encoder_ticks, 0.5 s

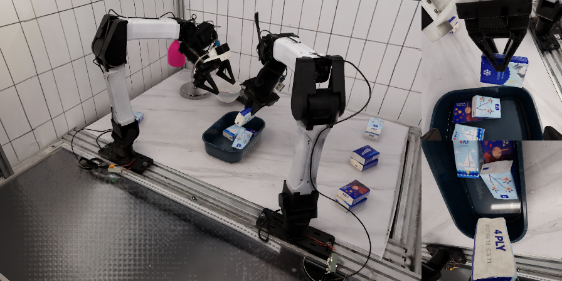R joints 39 93 88 -71 -17 56, 230 -48 190, -1 37 -93, -25 -90 -35, 17. L joints -20 89 78 -59 54 67, 258 64 235, -9 -83 -55, -99 13 -2, 88. Camera -589 -391 718, 69 41 -59, 52 -86 1
2497,3110,3045,1243,1853,2686,17,1815,3056,2935,1375,2661,2807,88

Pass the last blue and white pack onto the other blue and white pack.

2408,2985,2945,1366,1759,2643,10,1732,3171,3020,1459,2751,2818,89
